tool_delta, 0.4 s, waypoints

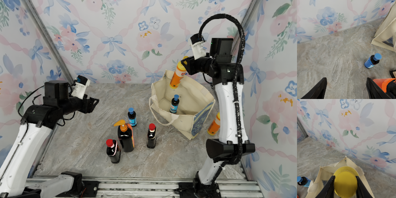R 174 399 556, -41 41 81, 88 -4 47, 31. L -272 530 438, 30 59 75, 93 2 -38, 65. Camera 856, 0 77 64, 100 0 0

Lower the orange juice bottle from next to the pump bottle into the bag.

R390490632516469500469 L500500500500500500499
